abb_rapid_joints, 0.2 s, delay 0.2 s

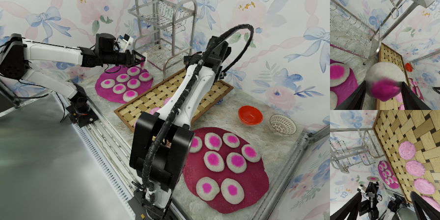R joints 21 95 92 -45 -31 68, 376 -67 262, 34 68 -64, -41 -51 -76, 93. L joints -8 60 32 10 10 -40, 353 220 202, 89 -32 -32, -3 -75 66, 64. Camera -20 -375 672, 41 46 -79, 74 -67 0
T_ROB_R: MoveAbsJ [21.2,94.7,91.9,-45.2,-31.2,67.8], vmax, fine, tool0;
T_ROB_R: g_MoveTo 92.6;
T_ROB_L: MoveAbsJ [-8.2,60.2,32.0,9.7,9.9,-39.9], vmax, fine, tool0;
T_ROB_L: g_MoveTo 64.2;

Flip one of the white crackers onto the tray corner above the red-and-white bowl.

T_ROB_R: MoveAbsJ [26.5,109.4,117.1,-72.7,-46.5,87.3], vmax, fine, tool0;
T_ROB_L: MoveAbsJ [-21.0,58.9,27.0,32.6,15.0,-60.4], vmax, fine, tool0;
T_ROB_L: g_MoveTo 54.2;
